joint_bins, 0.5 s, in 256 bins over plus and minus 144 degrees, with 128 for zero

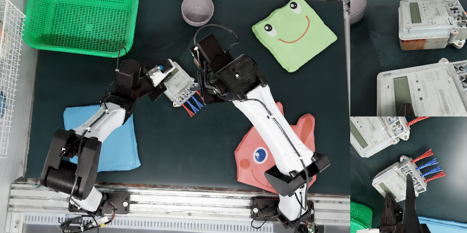R joints 37 127 136 -87 -1 116, 367 -18 203, 16 15 -98, -96 -19 -19, 18. L joints -16 112 56 15 31 26, 429 97 63, 49 -67 -56, -82 -58 -2, 0. Camera 175 59 940, 13 1 -99, 4 -100 0

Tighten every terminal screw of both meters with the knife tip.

128 129 129 127 128 128 0 128 128 128 128 128 128 0
